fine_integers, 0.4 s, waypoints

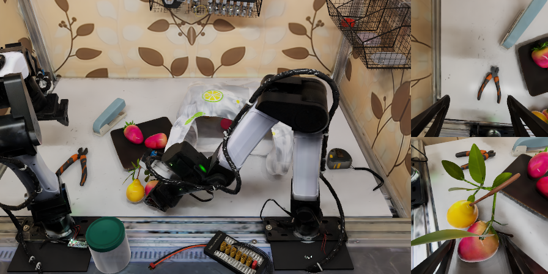R 113 78 28, 34 70 -63, 90 -43 0, 74. L 252 381 151, 32 2 -95, 7 -100 0, 92. Camera -521 -55 756, 76 0 -65, 0 -100 0
11250,7771,2838,-21064,-13238,-9991,7403,25223,38135,15145,-30866,-1144,-5132,9220

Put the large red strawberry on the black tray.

10284,627,4148,-22516,-12865,-9857,7491,25224,38143,15132,-30861,-1144,-5135,9220
